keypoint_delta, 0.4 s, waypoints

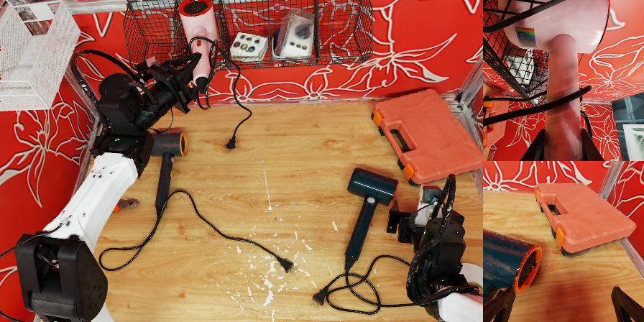R 336 779 328, 22 41 88, 97 -13 -19, 96. L -140 491 541, 68 -5 73, -12 -99 4, 34. Camera 860, -9 85 52, 99 10 0

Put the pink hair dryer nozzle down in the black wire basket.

L498535504505529497497461501
